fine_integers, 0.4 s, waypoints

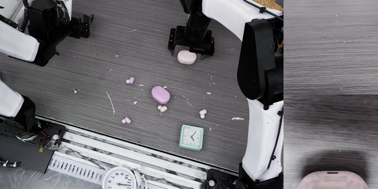R 358 -77 37, -1 2 -100, 11 -99 -2, 88. L 383 296 76, 91 -2 -42, -3 -100 -1, 94. Camera -96 -56 703, 38 11 -92, 28 -96 0
35823,-7691,3735,-31175,-1705,190,8818,38329,29645,7557,26441,-444,16823,9440

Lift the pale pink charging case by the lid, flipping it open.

35719,-7792,3328,-31150,-1863,156,8774,38332,29646,7562,26440,-445,16826,9440
